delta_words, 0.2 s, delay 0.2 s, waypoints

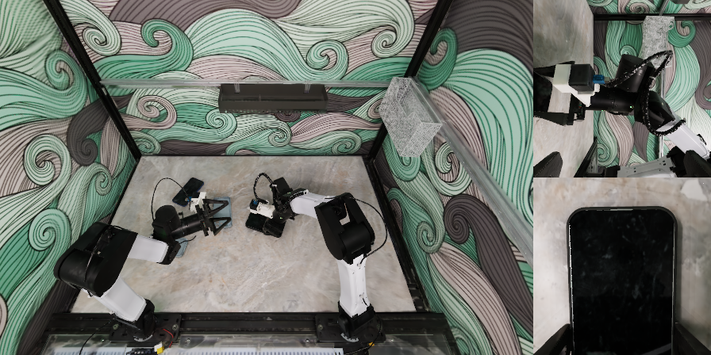R 15 868 492, -38 91 12, 33 1 94, 75. L -131 706 446, 91 2 41, 1 -100 2, 93. Camera 883, 0 76 65, 100 0 0

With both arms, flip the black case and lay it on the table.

R left 1 up 28 near 1 tipaway 0 close 20 L near 1 tipaway 0 open 1
